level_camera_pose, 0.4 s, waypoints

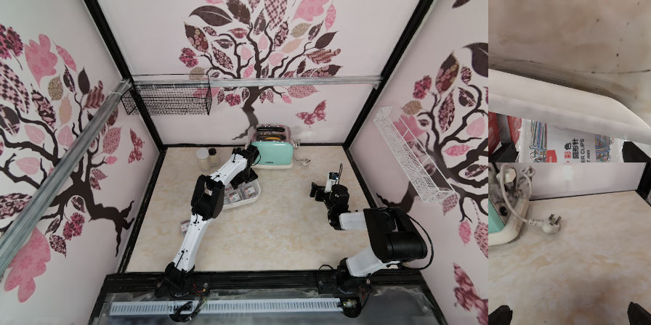R 367 795 524, 7 39 92, 99 5 -9, 93. L -19 844 568, -6 99 11, 86 0 50, 83. Camera 886, -1 76 65, 100 1 0
R592699381507539592599505491093 L495711392494599511586500550083

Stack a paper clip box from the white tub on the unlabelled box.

L495711392494599511586499551058
